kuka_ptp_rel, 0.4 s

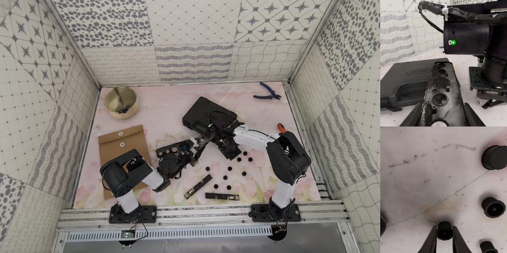R joints 37 105 66 -51 5 91, 263 -126 22, 4 -7 -100, -82 -57 0, 20. L joints -50 99 17 78 -6 4, 269 16 128, 72 -69 -7, -69 -72 -5, 49. Camera -139 38 977, 51 2 -86, -1 -100 -2

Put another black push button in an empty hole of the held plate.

R: PTP_REL {A1 -0.36, A2 -9.21, A3 1.65, A4 -8.19, A5 -3.92, A6 -0.93}
R: GRIP(15.7)
L: GRIP(24.9)
